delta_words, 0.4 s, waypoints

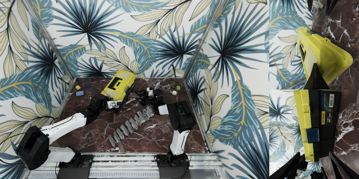R 21 754 539, -85 19 49, 16 98 -11, 75. L -161 706 479, 33 48 81, 8 84 -53, 0. Camera 894, 0 78 62, 100 0 0

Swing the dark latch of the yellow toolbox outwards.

R left 33 down 5 away 26 tipaway 2 cw 2 tipleft 3 open 1 L right 4 up 24 near 1 tipaway 3 cw 1 tipright 3
